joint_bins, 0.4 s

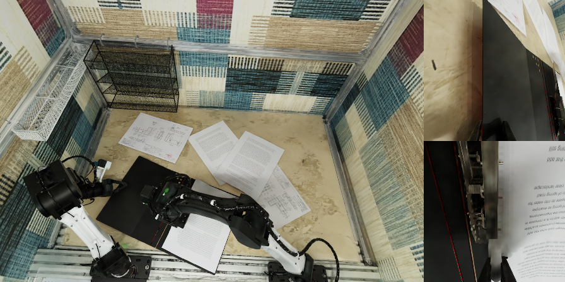R joints 71 136 116 -69 0 91, 156 136 42, 0 3 -100, -35 -94 -3, 8. L joints 41 118 58 -48 60 54, 298 374 24, 45 -75 -49, -26 -63 73, 18. Camera -110 11 967, 57 0 -82, 4 -100 3

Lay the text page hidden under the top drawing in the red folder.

128 139 147 120 129 128 0 128 128 128 128 128 128 37
